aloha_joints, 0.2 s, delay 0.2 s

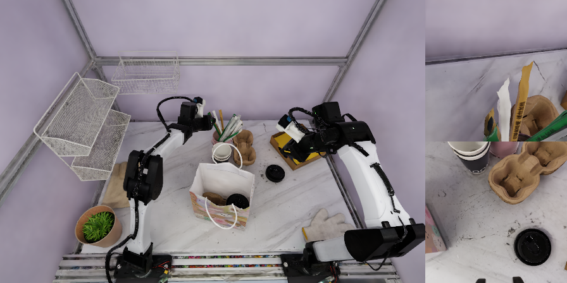R joints 5 83 97 -76 -22 -35, 311 -206 295, 39 42 -82, 72 -69 -1, 16. L joints -19 124 102 -8 20 -19, 569 56 185, 67 -58 -47, -38 -81 45, 30. Camera -119 58 876, 63 -1 -78, -1 -100 0
[-0.327, 2.160, 1.779, -0.135, 0.346, -0.331, 0.33, 0.080, 1.443, 1.690, -1.328, -0.385, -0.610, 0.17]

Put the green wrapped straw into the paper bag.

[-0.325, 2.178, 1.789, -0.128, 0.346, -0.332, 0.12, -0.059, 1.529, 1.622, -1.220, -0.425, -0.684, 0.16]
